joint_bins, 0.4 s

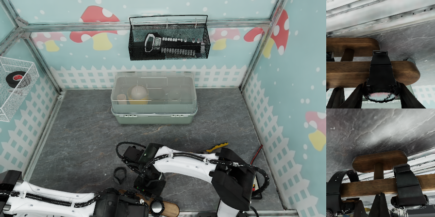R joints 64 98 69 -63 -20 88, 78 -15 101, -31 13 -94, -42 -91 1, 0. L joints -93 82 52 -55 -30 103, 70 58 103, 48 -8 -87, 23 97 3, 52. Camera -120 -71 886, 62 -1 -78, -1 -100 0

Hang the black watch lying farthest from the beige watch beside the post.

128 128 128 128 128 128 0 130 138 136 130 135 130 126
